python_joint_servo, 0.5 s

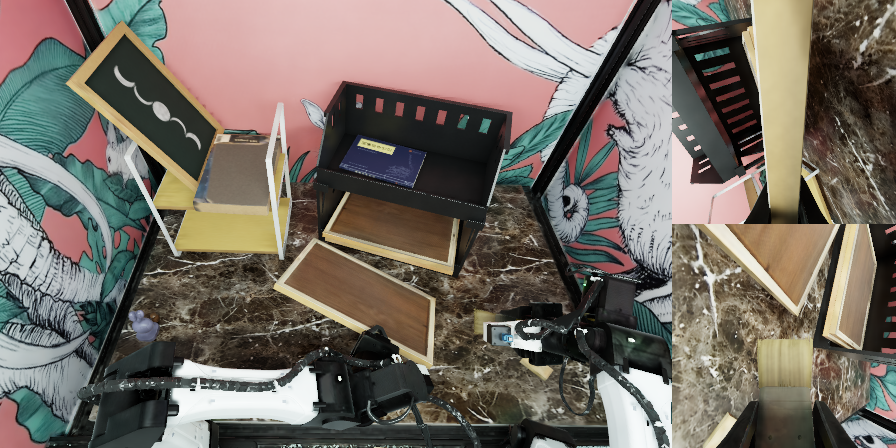R joints -17 47 51 -66 -30 -104, 201 -272 192, 52 38 -76, 83 -3 55, 37. L joints -81 87 58 -24 -52 58, 189 -27 171, 83 -24 -49, -39 36 -84, 14. Camera -120 52 880, 63 0 -77, 1 -100 0
right.servo_j([-0.294, 0.820, 0.890, -1.160, -0.529, -1.813])
right.gripper.move(0.037)
left.servo_j([-1.412, 1.517, 1.006, -0.411, -0.903, 1.014])
left.gripper.move(0.014)

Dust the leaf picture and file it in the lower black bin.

right.servo_j([-0.313, 0.818, 0.903, -1.194, -0.565, -1.832])
right.gripper.move(0.000)
left.servo_j([-1.416, 1.504, 1.028, -0.292, -0.968, 1.005])
left.gripper.move(0.000)
